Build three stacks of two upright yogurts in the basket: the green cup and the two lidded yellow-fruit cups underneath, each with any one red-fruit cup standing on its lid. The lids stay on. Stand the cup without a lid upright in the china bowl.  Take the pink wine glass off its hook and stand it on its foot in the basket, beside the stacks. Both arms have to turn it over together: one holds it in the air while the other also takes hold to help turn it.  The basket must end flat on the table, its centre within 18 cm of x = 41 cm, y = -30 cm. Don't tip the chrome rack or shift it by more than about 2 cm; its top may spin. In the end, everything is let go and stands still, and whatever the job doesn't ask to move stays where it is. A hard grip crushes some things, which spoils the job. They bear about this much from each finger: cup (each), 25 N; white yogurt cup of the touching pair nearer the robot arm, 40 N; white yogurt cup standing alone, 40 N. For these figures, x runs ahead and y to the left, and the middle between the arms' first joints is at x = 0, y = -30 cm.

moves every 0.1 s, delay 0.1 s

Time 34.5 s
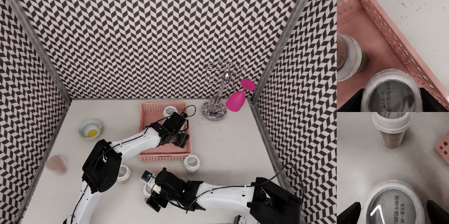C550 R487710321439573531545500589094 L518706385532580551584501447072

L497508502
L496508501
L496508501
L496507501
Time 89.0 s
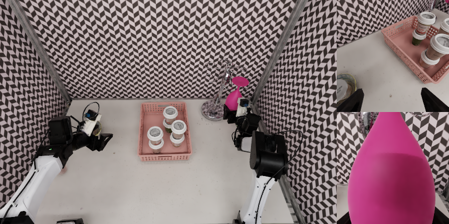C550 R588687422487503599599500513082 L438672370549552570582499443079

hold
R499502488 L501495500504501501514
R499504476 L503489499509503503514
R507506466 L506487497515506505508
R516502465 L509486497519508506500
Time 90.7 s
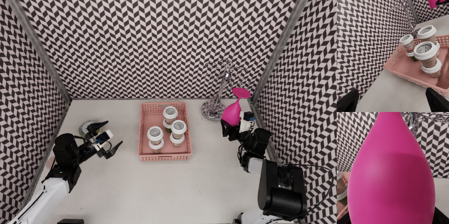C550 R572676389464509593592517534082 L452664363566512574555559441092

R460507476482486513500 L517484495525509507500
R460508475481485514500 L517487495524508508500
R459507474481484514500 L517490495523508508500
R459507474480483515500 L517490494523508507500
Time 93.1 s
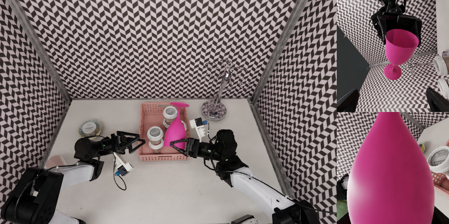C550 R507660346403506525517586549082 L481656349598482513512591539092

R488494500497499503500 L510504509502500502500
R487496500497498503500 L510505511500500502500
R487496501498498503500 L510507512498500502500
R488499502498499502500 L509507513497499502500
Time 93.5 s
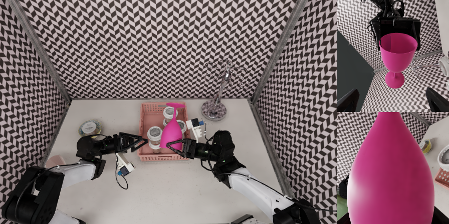C550 R504658344402503522513587547082 L484655348598483509512588546092

R489500501497499502500 L509506513496499502500
R489500501497499502500 L509506512496499502500
R490502502497499501500 L507506513496499502500
R493503504 L505507513495498502500
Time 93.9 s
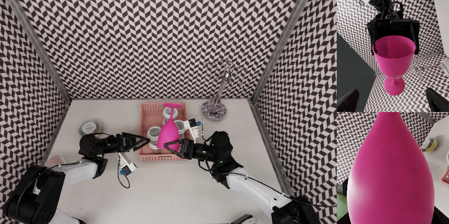C550 R502657343402501520511588547082 L486655348598483507511587548092

R495504505 L503507513494498501500
R496503505 L503507512493498501500
R496503505 L503507512494498501500
R496503505 L503506512494498501500
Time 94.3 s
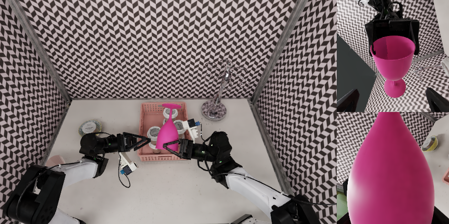C550 R501658343402501519510588546082 L486655348599484506511587549092

R496502504 L502506511494498501500
R498499503 L501503508496498500500
R499497502 L500501505497498500500
R499497501 L500500503
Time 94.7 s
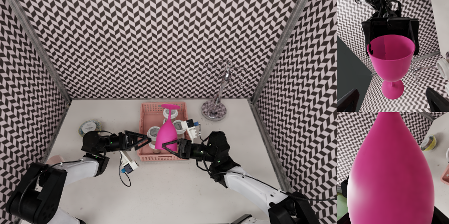C550 R500659344402502520511589544082 L487657351599486508509589545092

L500499502
L500498501
L500498500
hold
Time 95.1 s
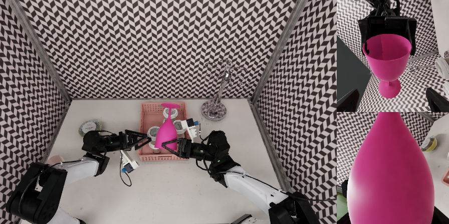C550 R500658344402502520511589545082 L487657352598486509509589544092

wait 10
L505492496501497498500
L511485493501494496500
L520488497501494497500
L525495504501495498500
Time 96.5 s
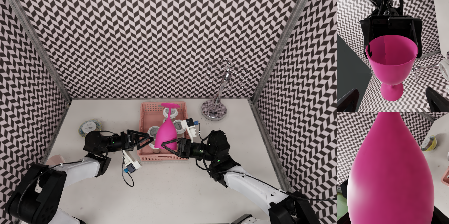C550 R500658344402502520511589545082 L490654350598483510511589544092

L526506513499495500500
L525509518499495500500
L518510516499495501500
L516502510500496501500
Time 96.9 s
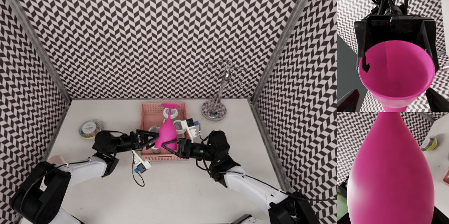C550 R500658344402502520511589545082 L499654351598482511511589544092

L516493505500497501500
L515493505
L512498506500497501500
L508502507500497501500
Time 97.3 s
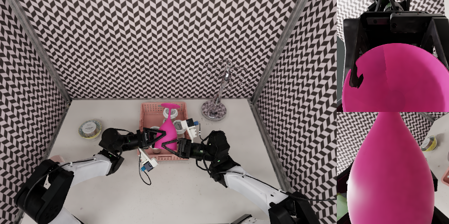C550 R500658344402502520511589545082 L504651351598481512511589545092

L507504507
L505505506
L503505505
L501505504
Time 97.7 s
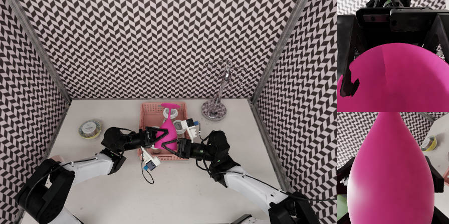C550 R500658344402502520511589545082 L506651352597481513511589545092

L501505504
L501505504
L501505504
L501504503
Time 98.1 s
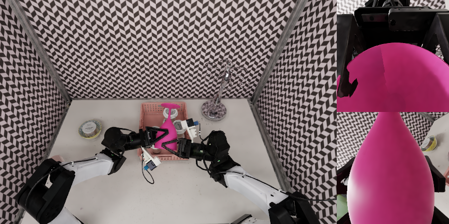C550 R500658344402502520511589545082 L506652353597482514510589545092

L500503502
hold
hold
hold
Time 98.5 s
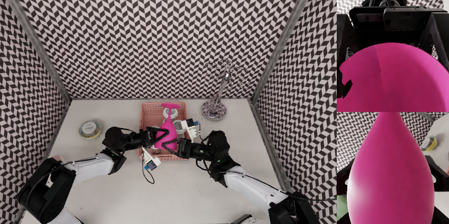C550 R500658344402502520511589545082 L506652353597482514510589545092

L500500500500500500495
L500500500500500500495
L500500500500500500493
L500500500500500500493
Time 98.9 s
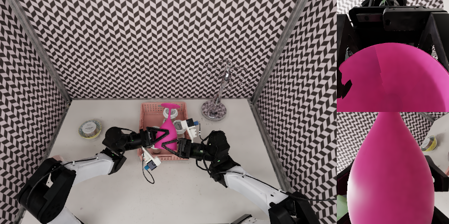C550 R500658344402502520511589545082 L506653353597482514509589545087

L500500500500500500493
L500500500500500500493
L500500500500500500493
L500500500500500500493
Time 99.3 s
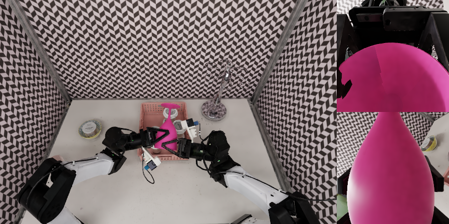C550 R500658344402502520511589544082 L506652353597482514510589545077

L500500500500500500493
L500500500500500500495
L500500500500500500495
L500500500500500500506
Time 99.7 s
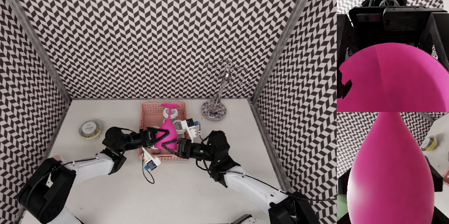C550 R500658344402502520511589545082 L506652353597482514510589545077

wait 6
L500500501
R500499500496500501500 L500501501496500501500
R500499500492500502500 L500502501492500502500
R500497499485500504500 L501503502485500504500
R500496498480500505500 L500504502479500505500
R499494498476500506500 L500505502475499506500
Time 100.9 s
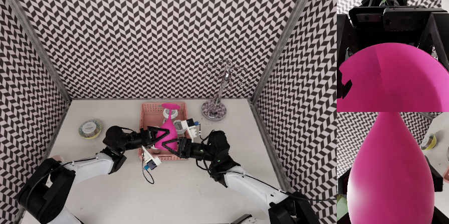C550 R500658344402502520509593535082 L506653354598486515508593536077

R499494497473500506500 L500505502473499507500
R499493497472500507500 L499505501472499507500
R500493497471500507500 L499505501471499507500
R500494497471499506500 L499507500470499507500
